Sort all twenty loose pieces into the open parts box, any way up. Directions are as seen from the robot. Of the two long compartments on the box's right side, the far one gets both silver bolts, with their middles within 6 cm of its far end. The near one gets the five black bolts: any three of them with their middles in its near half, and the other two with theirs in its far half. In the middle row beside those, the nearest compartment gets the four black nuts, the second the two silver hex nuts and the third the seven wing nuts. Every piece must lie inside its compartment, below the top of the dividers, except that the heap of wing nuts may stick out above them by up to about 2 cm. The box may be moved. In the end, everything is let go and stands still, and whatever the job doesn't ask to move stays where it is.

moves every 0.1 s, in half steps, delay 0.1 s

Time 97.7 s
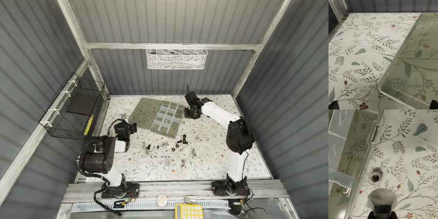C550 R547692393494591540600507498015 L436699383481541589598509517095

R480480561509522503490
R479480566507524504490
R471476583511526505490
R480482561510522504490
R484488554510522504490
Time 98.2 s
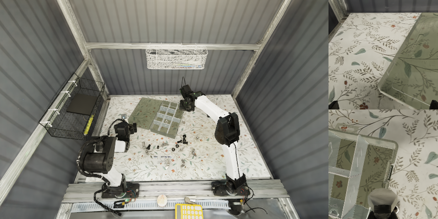C550 R540691408496589545598512487015 L436699383481541589598509517095

R486488550509524505490
R483484558513524507490
R487486548511522505490
R495500528509518503490
R499504518507514501490
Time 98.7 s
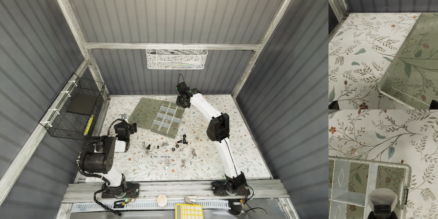C550 R536692418497587549596516477015 L436699383481541589598509517095

R500506514507512501490
R499510516507510501490
R499514516508510500490
R498516517508510500490
R496514518508508500490
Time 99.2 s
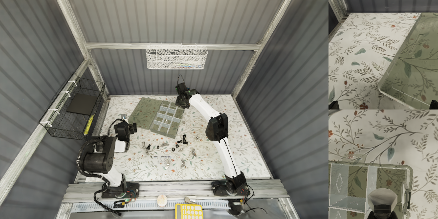C550 R536695419498587548595517472015 L436699383481541589598509517095

R496508521510508501490
R498502520510508501490
R499498518508506500490
R500494514508506500490
R500492514508506500490
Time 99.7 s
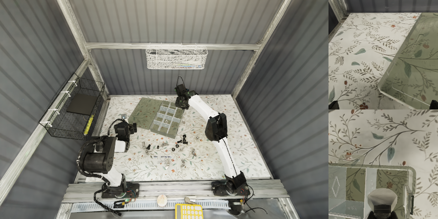C550 R536698419499587548594518471015 L436699383481541589598509517095

R500488514508506500490
R500486514510504498490
R500486514510504498490
R500486514510504498490
R500486514508504500490
R499486516508504500490
R497486514508504500490
R497486514510504501490
R500484514510504501490
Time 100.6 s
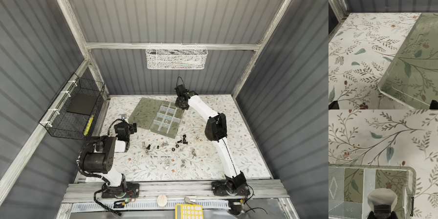C550 R536699419499588548594517470015 L436699383481541589598509517095

R500482514510504501490
R499480513510504501490
R499480513510504501490
R499480513510504501490
R499480513510504501490
R499480513510504501490
R499480513508504500490
R500480511508504500490
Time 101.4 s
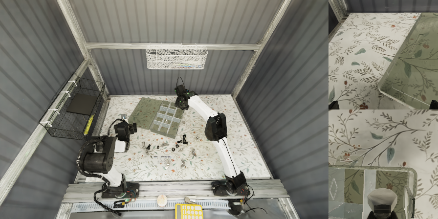C550 R536699420499587549594518470015 L436699383481541589598509517095

R500482508508502500490
R500482508507502501490
R499484507506502500490
R500480506506502500490
R500480506506502500490
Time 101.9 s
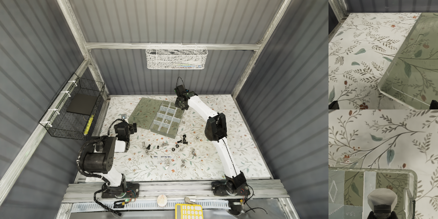C550 R536699420500587550594518470015 L436699383481541589598509517095

R497490506501502499490
R494500506497502497490
R492518509500502497490
R496536504
R500546500
R499530507
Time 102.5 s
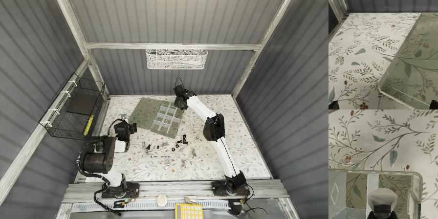C550 R535701421500587549594517469015 L436699383481541589598509517095

R499526510
R500524506
R502526504
R502524504
R499514507
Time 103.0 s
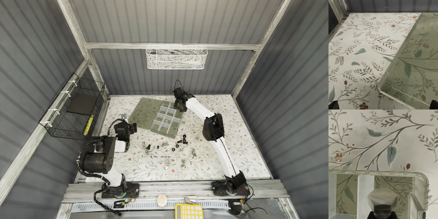C550 R535707421501588548594516469015 L436699383481541589598509517095

R499508510504500501490
R499506507
R500502506
R500500506
R502498504
